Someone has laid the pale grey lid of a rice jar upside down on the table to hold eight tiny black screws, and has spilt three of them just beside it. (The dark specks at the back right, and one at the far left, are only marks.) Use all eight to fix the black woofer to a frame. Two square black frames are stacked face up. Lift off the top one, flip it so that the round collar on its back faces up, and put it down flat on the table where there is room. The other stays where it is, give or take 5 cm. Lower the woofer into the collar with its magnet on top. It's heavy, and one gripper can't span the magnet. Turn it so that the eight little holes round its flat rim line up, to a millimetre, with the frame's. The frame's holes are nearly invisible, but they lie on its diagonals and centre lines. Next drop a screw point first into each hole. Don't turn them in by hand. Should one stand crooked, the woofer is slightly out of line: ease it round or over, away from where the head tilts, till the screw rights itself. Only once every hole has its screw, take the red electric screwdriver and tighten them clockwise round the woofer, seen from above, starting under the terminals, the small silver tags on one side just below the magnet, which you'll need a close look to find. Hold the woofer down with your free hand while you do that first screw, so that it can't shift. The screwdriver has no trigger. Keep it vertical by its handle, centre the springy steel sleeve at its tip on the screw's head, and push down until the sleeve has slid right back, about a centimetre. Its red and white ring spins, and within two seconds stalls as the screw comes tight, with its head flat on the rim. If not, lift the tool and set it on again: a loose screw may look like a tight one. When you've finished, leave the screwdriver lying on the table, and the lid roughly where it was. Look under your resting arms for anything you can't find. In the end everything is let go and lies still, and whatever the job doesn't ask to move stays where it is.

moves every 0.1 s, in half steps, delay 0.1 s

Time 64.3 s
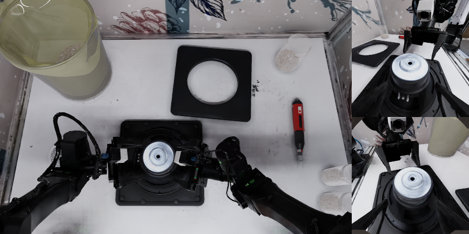C572 R494689277413544521523500597095 L472690279596526513515496401094

L501496501
L501496501
L501496501
L501496501
L501496501
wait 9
R513500493501500501460 L478484488500500500460
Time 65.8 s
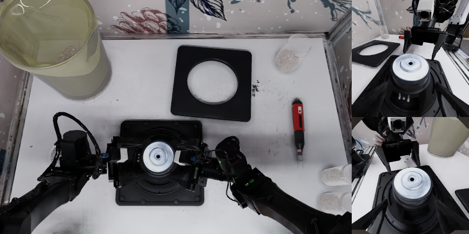C572 R494689278413544521523500597095 L472690280596526513515496401094

R523500487501500501460 L456468476500498500460
R532500481500500500465 L443458465497498500460
R540498479501498499485 L445474469484494506461
R545494481503498497492 L449498474467490511471
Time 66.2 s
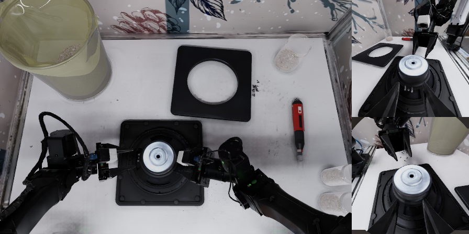C572 R497689277413544522524501597041 L464683280595526518518502402027

R549500482503496494500 L453514475455484517490
R549508479502494490500 L454520480452478522500
R547514481499490487500 L457524477451474526500
R546518482499490484500 L457522480452472528500
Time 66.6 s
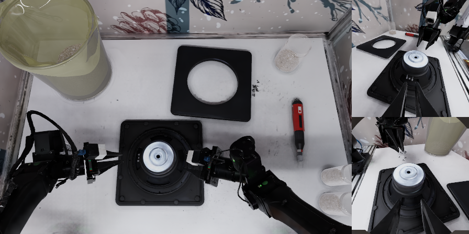C572 R504687278414545523525498597041 L457683280591536522527489404017

R544516486498488483500 L454520483449470528500
R541508492499486482500 L451520485448468526500
R540498499501484483500 L448520485447466528500
R541496497501484483500 L448522482447466528500
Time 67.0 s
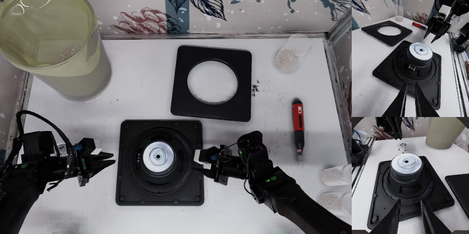C572 R510689280417552520522497598041 L450684280582551526542478412017

R544500495499482484500 L448520482447466528500
R546504493495480486500 L447520481447464528500
R546506493493480487500 L446520479448464529500
R544512492491480490500 L444518478451464529500
